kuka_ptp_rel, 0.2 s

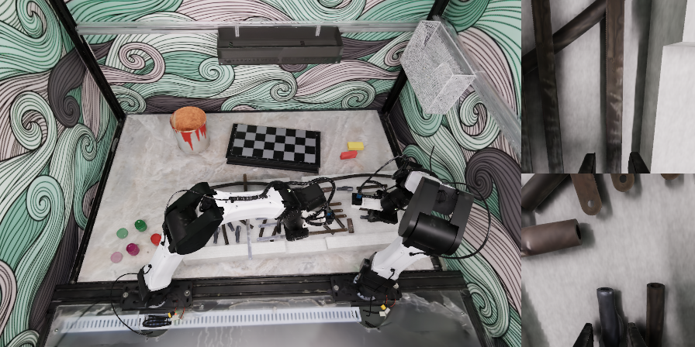R joints -28 92 48 -50 -14 -106, 223 -374 29, 6 25 -97, 98 -21 0, 22. L joints -66 122 90 -44 5 19, 170 -122 46, 3 -27 -96, -100 -7 -1, 22. Camera -180 21 918, 55 -3 -83, -4 -100 1

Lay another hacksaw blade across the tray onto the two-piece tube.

R: GRIP(21.7)
L: PTP_REL {A1 0.08, A2 0.89, A3 0.18, A4 -0.15, A5 0.12, A6 0.05}
L: GRIP(21.3)
